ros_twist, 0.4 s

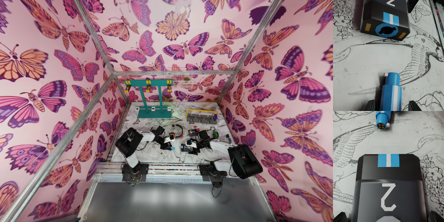R 163 -136 16, 0 72 -70, 100 -2 -2, 83. L 165 25 21, -29 -74 -61, -92 3 39, 34. Camera -107 35 872, 63 3 -78, 2 -100 -2

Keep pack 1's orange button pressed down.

right_twist: {linear: {x: -0.002, y: -0.049, z: 0.054}, angular: {x: 0.00, y: 0.01, z: 0.00}}
right_gripper: {position: 0.084}
left_twist: {linear: {x: 0.012, y: 0.035, z: 0.033}, angular: {x: -0.01, y: 0.00, z: -0.01}}
left_gripper: {position: 0.036}
